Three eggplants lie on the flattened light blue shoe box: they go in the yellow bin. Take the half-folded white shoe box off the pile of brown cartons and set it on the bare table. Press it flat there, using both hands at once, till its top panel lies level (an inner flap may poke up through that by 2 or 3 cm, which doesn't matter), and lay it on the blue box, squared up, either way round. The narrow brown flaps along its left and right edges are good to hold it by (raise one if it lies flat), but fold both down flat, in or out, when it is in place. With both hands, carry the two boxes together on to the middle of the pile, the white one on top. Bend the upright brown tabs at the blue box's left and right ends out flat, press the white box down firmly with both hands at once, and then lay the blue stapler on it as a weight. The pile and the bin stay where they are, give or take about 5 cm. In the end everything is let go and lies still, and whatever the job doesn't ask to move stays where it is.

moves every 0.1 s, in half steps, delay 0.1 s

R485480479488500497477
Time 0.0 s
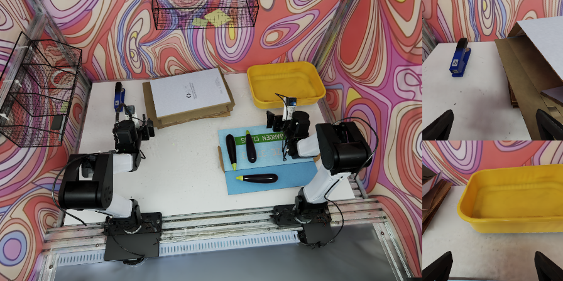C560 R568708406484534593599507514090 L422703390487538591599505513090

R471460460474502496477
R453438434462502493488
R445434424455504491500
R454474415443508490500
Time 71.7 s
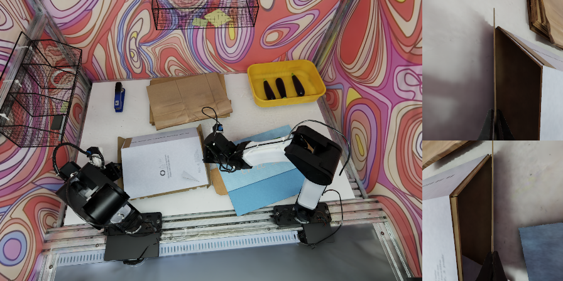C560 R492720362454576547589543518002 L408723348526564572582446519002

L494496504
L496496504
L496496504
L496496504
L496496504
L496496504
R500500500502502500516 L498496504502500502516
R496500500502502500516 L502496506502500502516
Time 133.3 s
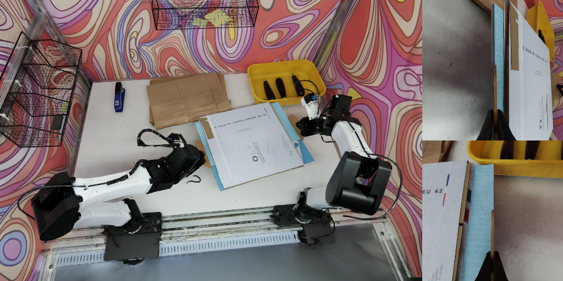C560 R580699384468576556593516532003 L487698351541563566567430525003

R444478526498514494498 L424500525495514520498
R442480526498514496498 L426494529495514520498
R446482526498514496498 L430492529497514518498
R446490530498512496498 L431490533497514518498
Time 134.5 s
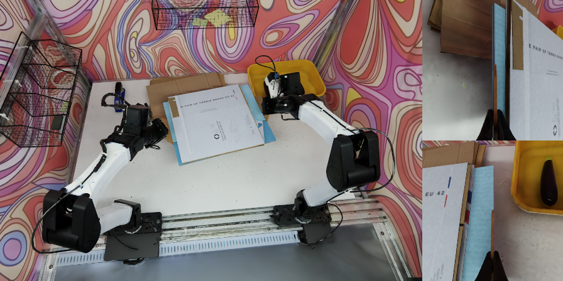C560 R547691403468575558594519528003 L453693374533572561578442525003

R457512543494510498498 L455502567499514508498
R459514545494510498498 L455504569501514508498
R461516543494508498498 L459506569501514508498
R463522545492508497498 L459510571499514508498
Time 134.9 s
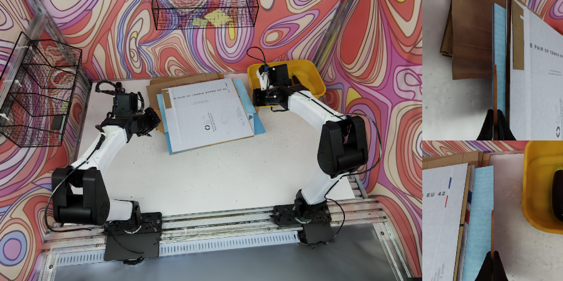C560 R539691413467575558594522526003 L444693386532573560580445524003

R465526546492510495498 L461514573497514508498
R469526542490510495498 L465514568497512508498
R469528540490508493498 L465518566498512506498
R469530538488508493498 L463518566498512506498
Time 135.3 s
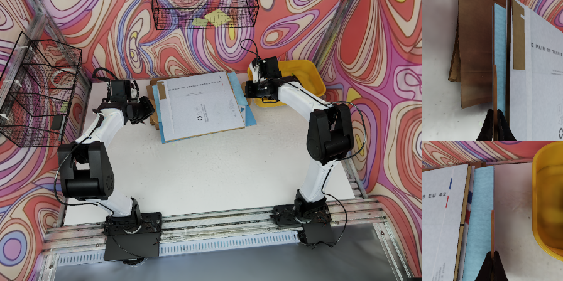C560 R533693423466574558594525524003 L438694398531575559583448523003

R469532536488508493498 L461518567498512506498
R465530538490508495498 L463518570498512506498
R461528539490506497498 L467516570498514504498
R457526543492506499498 L467516572500514504498
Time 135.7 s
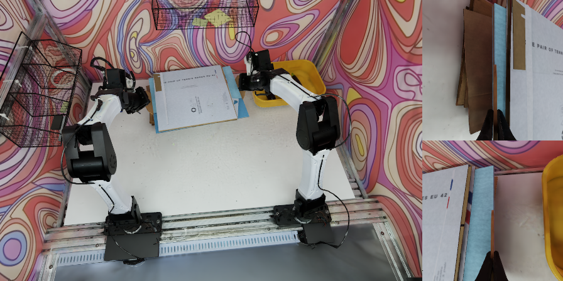C560 R527693433465573559594528521003 L431695411530576558584451521003

R455528543494504504498 L467520572502512502498
R455532541495502510498 L469526570504512500498
R460532531495500510498 L476528556504512500498
R464542522495498518498 L483538547504510496498
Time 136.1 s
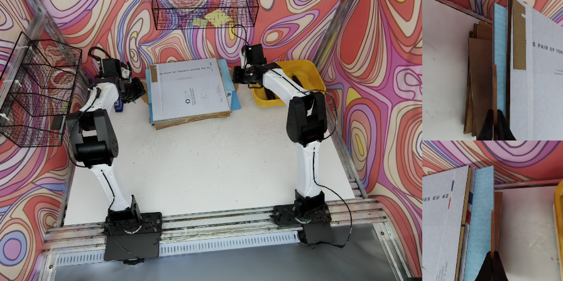C560 R522695444462570561592533519003 L425696424530575559586451517003

R471546516494496524498 L489542537506510494498
R479554509492494529498 L496552528507510490498
R488566503492494531498 L500558522507508486498
R496582494486496525498 L505562508501508486498
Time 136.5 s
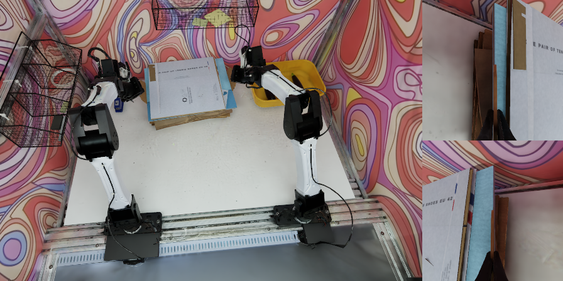C560 R521699448453564560587546519003 L422702428532573561585450516003

R501588486483498517498 L504564498497506488498
R503584480481500509498 L503562492495506490498
R506578478482502505498 L503556490495504492498
R505562480484502501498 L503544492496504494498
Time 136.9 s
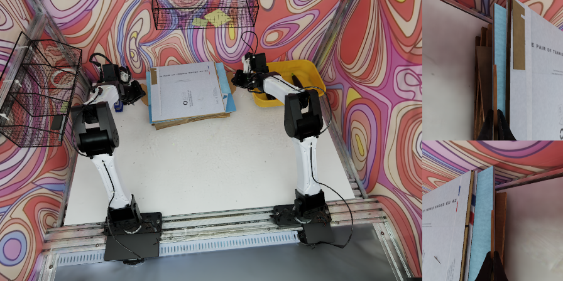C560 R521706447447562558582555516003 L423708428535573559583447516003

R503552482488502499498 L502532494498504494498
R503548482488502497498 L502526494498504494498
R503548482488502495538 L502526494498504496538
R503546480488502495538 L503528492498504496538
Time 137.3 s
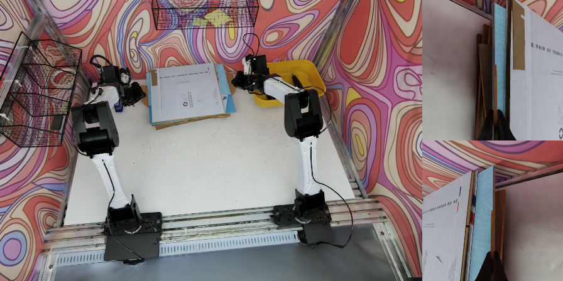C560 R521707447444561556580558517014 L422708429535572560582445518014

R509548485489504491525 L507530488496508498525
R519546491491510489500 L512538479492512499500
R526536500493512487500 L516542473490514499500
R526530504495512490500 L512538475490512501500
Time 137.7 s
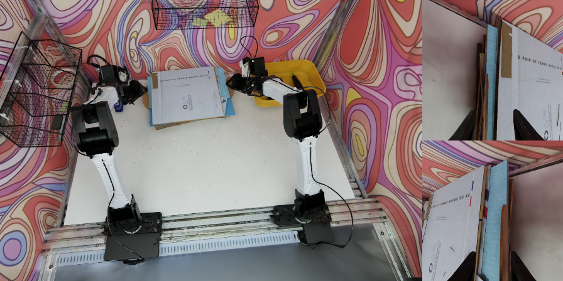C560 R519710444442562553579559517039 L422709430536570562581444517039

R534524506498512476500 L502528478489510515500
R536522505498510468500 L493512483490504525500
R534518502499508464500 L487502489490502529500
R526500506505502460500 L482492497491498537500
